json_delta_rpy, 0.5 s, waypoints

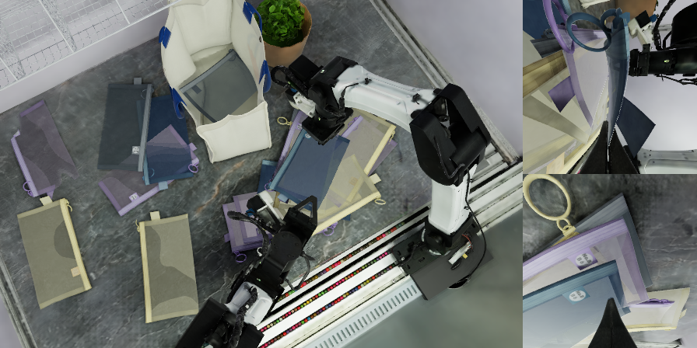R 334 -222 34, -10 -3 -99, 25 -97 1, 0. L 205 -97 78, 45 -82 -35, 18 -30 94, 2. Camera 102 87 1010, 22 -13 -97, -51 -86 0

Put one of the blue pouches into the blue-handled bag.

{"right": {"position": {"x": 13.5, "y": -20.4, "z": 92.4}, "rotation": {"roll": 1.5, "pitch": -8.6, "yaw": -2.9}}, "left": {"position": {"x": 0.4, "y": 2.1, "z": 59.6}, "rotation": {"roll": -9.3, "pitch": -5.2, "yaw": 0.8}, "grip": 0.00}}
